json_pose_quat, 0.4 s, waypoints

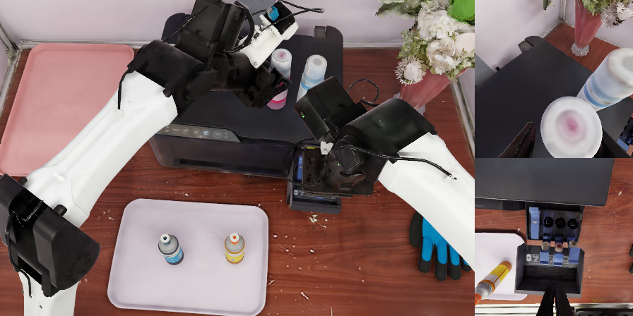R 275 -151 192, 21 2 -98, -7 -100 -3, 0. L 447 -65 271, 45 -65 -61, -82 -57 0, 54. Camera -4 1 830, 46 -1 -89, -1 -100 0
{"right": {"position": [0.275, -0.151, 0.192], "rotation": [0.011, -0.994, 0.035, -0.104], "gripper": 0.000}, "left": {"position": [0.447, -0.065, 0.271], "rotation": [0.204, 0.797, -0.416, 0.389], "gripper": 0.054}}

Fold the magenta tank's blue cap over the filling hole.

{"right": {"position": [0.270, -0.158, 0.192], "rotation": [-0.009, -0.995, 0.058, -0.085]}, "left": {"position": [0.432, -0.047, 0.277], "rotation": [0.213, 0.792, -0.421, 0.388]}}
